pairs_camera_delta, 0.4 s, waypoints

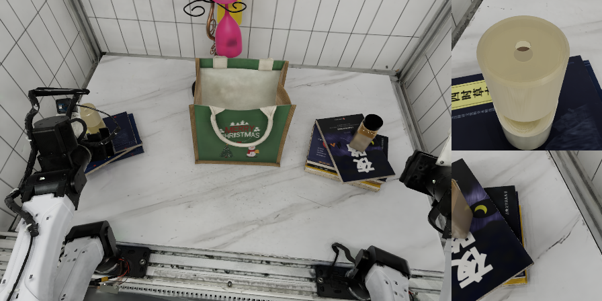R 403 33 578, 32 -23 92, 91 35 -23, 60. L -342 -36 720, -20 -41 89, 98 -17 14, 86. Camera 742, 1 -55 -84

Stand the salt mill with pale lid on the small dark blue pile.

R: position x=+0 y=+0 z=+0 grip=+1 | L: position x=+2 y=-3 z=-5 rotation rx=+1.3 ry=+0.8 rz=+0.0 grip=+1
